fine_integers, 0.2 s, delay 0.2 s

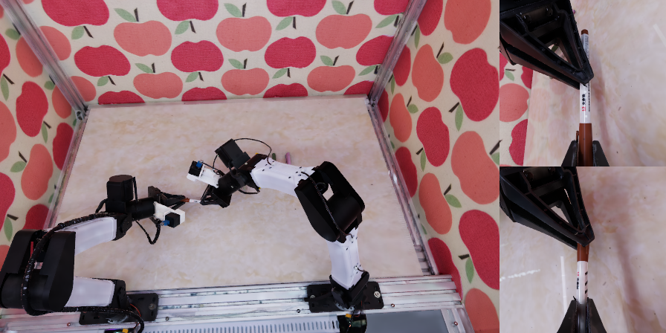R 279 77 78, -11 73 -68, 93 -16 -32, 9. L 284 148 76, 41 -79 -46, -63 12 -76, 13. Camera -137 -44 913, 53 -2 -84, -5 -100 -1
27890,7687,7774,-19052,-14009,-4869,911,28393,14849,7561,12855,-23276,16154,1327

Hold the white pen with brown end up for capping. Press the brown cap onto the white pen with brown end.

28053,7814,7844,-19058,-13981,-4983,0,28133,14589,7659,12597,-23178,16202,3602
